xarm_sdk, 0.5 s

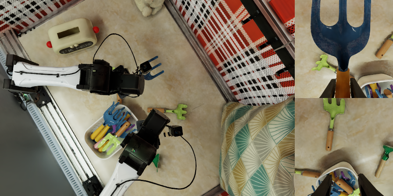R 376 -145 177, 20 -1 -98, -40 -91 -7, 40. L 403 57 177, 31 2 -95, -3 -100 -3, 21. Camera 401 -72 892, 3 5 -100, 85 -52 0
right.set_servo_cartesian([375.9, -144.9, 177.0, -176.0, -10.7, -24.4])
right.set_gripper_position(390)
left.set_servo_cartesian([402.6, 57.2, 176.6, -178.3, -18.1, -2.5])
left.set_gripper_position(202)

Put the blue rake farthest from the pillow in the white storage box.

right.set_servo_cartesian([403.6, -169.0, 140.8, -177.7, -3.8, -33.0])
right.set_gripper_position(399)
left.set_servo_cartesian([344.8, 26.0, 188.6, -179.1, -24.7, 2.3])
left.set_gripper_position(0)
